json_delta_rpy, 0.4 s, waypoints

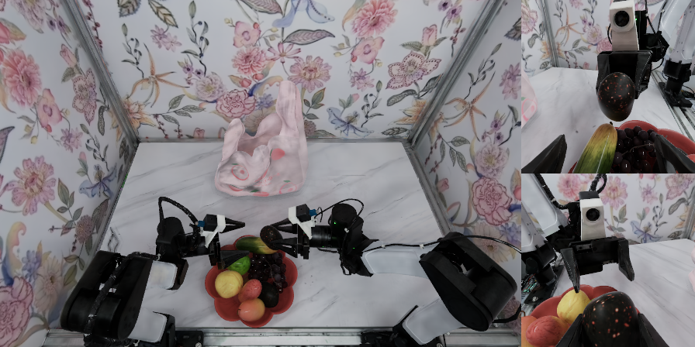R 230 22 171, 9 99 -10, 99 -10 -8, 48. L 226 107 156, 17 -99 -3, -99 -17 3, 81. Camera -135 59 868, 64 0 -77, 0 -100 0

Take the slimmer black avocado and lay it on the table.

{"right": {"position": {"x": -0.3, "y": -0.3, "z": 22.7}, "rotation": {"roll": 4.7, "pitch": -4.4, "yaw": 0.7}, "grip": 0.43}, "left": {"position": {"x": -0.1, "y": -49.2, "z": 7.8}, "rotation": {"roll": -1.0, "pitch": -1.0, "yaw": -3.5}}}
